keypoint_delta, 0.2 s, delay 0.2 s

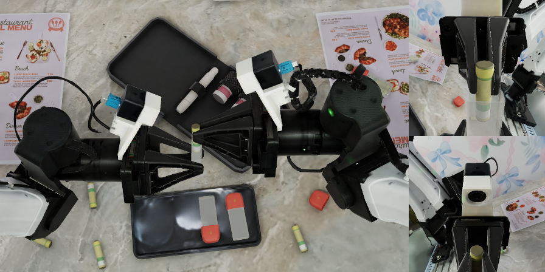R 2 633 248, -100 2 0, 1 44 90, 9. L -13 678 226, 100 1 -2, -1 -44 -90, 25. Camera 850, 0 93 36, 100 0 0

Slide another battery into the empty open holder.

R508510499500498513501490497 L507505502501511525500489479
